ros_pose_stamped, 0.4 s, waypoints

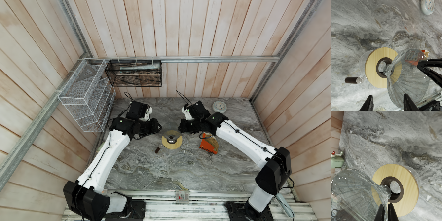R 350 26 217, 30 56 -77, 23 -83 -51, 6. L 323 144 260, 40 -47 -79, -3 -87 50, 37. Camera -65 73 892, 62 4 -78, 2 -100 -3
right_pose: {position: {x: 0.3498, y: 0.0260, z: 0.2173}, orientation: {x: -0.939, y: -0.068, z: -0.181, w: 0.284}}
right_gripper: {position: 0.0056}
left_pose: {position: {x: 0.3226, y: 0.1439, z: 0.2599}, orientation: {x: 0.944, y: 0.037, z: 0.204, w: 0.256}}
left_gripper: {position: 0.0368}

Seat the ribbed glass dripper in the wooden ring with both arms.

right_pose: {position: {x: 0.3532, y: 0.0246, z: 0.2093}, orientation: {x: -0.944, y: -0.069, z: -0.175, w: 0.271}}
right_gripper: {position: 0.0005}
left_pose: {position: {x: 0.3373, y: 0.1275, z: 0.2260}, orientation: {x: 0.944, y: 0.043, z: 0.202, w: 0.257}}
